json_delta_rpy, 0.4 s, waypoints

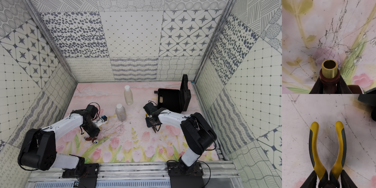R 287 -131 43, 31 7 -95, 22 -97 0, 38. L 210 259 49, 0 -1 -100, -68 -74 1, 20. Camera -129 -58 879, 63 0 -77, -1 -100 -1

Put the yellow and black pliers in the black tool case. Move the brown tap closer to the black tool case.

{"right": {"position": {"x": 140.5, "y": -84.5, "z": 31.8}, "rotation": {"roll": 1.2, "pitch": -2.7, "yaw": -16.6}, "grip": 0.38}, "left": {"position": {"x": -35.6, "y": -133.4, "z": 9.4}, "rotation": {"roll": 0.2, "pitch": 0.5, "yaw": 34.8}, "grip": 0.17}}
